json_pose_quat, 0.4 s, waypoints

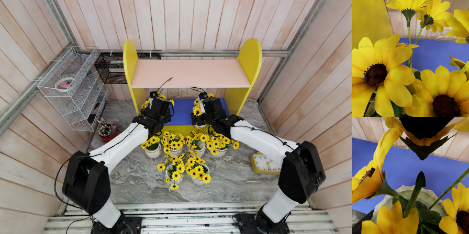R 458 -77 207, 78 20 -60, 26 -96 2, 90. L 455 150 222, 81 11 -58, 13 -99 -2, 89. Camera -50 61 802, 63 -1 -77, -2 -100 0
{"right": {"position": [0.458, -0.077, 0.207], "rotation": [0.050, -0.886, -0.124, -0.445], "gripper": 0.090}, "left": {"position": [0.455, 0.150, 0.222], "rotation": [0.037, -0.886, -0.052, -0.459], "gripper": 0.089}}

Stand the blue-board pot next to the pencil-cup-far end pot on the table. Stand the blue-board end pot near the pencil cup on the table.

{"right": {"position": [0.388, -0.095, 0.247], "rotation": [0.062, -0.873, -0.111, -0.471], "gripper": 0.049}, "left": {"position": [0.375, 0.152, 0.252], "rotation": [0.016, -0.879, -0.025, -0.476], "gripper": 0.049}}
